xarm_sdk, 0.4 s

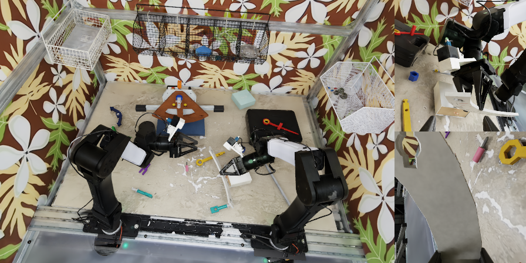R 210 -96 85, -25 84 -48, 47 -33 -82, 34. L 280 29 152, 3 -100 -1, -87 -3 49, 46. Camera -158 2 876, 57 2 -82, 8 -100 3
right.set_servo_cartesian([210.1, -95.9, 84.9, -120.2, -18.3, 26.8])
right.set_gripper_position(309)
left.set_servo_cartesian([279.6, 29.1, 151.8, 90.9, -60.5, 0.7])
left.set_gripper_position(412)

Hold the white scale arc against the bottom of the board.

right.set_servo_cartesian([217.5, -91.3, 102.0, -117.4, -21.0, 25.9])
right.set_gripper_position(0)
left.set_servo_cartesian([278.4, 26.3, 150.7, 90.3, -60.4, -0.1])
left.set_gripper_position(418)
